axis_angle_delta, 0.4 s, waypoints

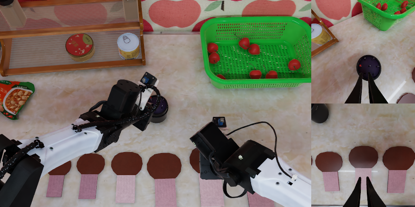R 228 -155 89, 32 -1 -95, 0 -100 1, 13. L 407 23 91, 61 -45 -66, -59 -81 0, 12. Camera 0 1 848, 48 0 -88, -1 -100 0

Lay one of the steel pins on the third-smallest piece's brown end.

right position: 0.0 0.1 0.0; rotation: 0.16 0.97 -0.20 0.7; gripper: 1.2
left position: 0.3 -0.2 -0.9; rotation: -0.53 0.49 0.69 0.5; gripper: 1.0
